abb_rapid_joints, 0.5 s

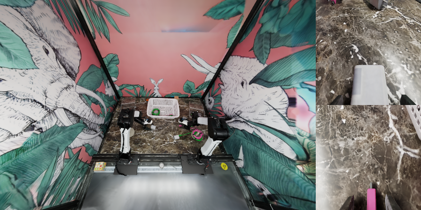R joints -1 104 48 -24 -41 -75, 312 -200 19, 16 65 -74, 97 -23 0, 37. L joints -6 129 73 -53 61 111, 298 117 20, -27 -85 -45, -95 30 1, 65. Camera -119 63 900, 63 -1 -77, 0 -100 2
T_ROB_R: MoveAbsJ [-0.9,104.3,48.1,-23.5,-40.9,-74.8], vmax, fine, tool0;
T_ROB_R: g_MoveTo 37.2;
T_ROB_L: MoveAbsJ [-5.9,128.8,72.7,-53.4,60.7,111.5], vmax, fine, tool0;
T_ROB_L: g_MoveTo 65.4;

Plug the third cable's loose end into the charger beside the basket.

T_ROB_R: MoveAbsJ [-1.5,104.2,48.0,-23.8,-40.0,-75.3], vmax, fine, tool0;
T_ROB_R: g_MoveTo 38.1;
T_ROB_L: MoveAbsJ [-6.6,128.8,73.5,-53.4,60.6,110.7], vmax, fine, tool0;
T_ROB_L: g_MoveTo 65.7;
